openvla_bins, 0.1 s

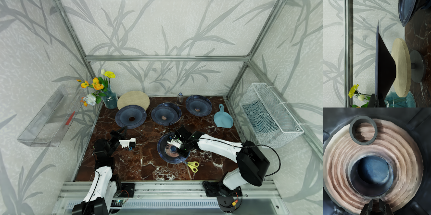R 119 282 853, -22 52 83, 48 -68 56, 19. L -219 126 796, 41 -66 62, -2 68 74, 2. Camera 890, 0 -64 -77

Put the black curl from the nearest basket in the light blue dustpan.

130 127 123 126 129 127 39 128 128 128 128 128 128 0
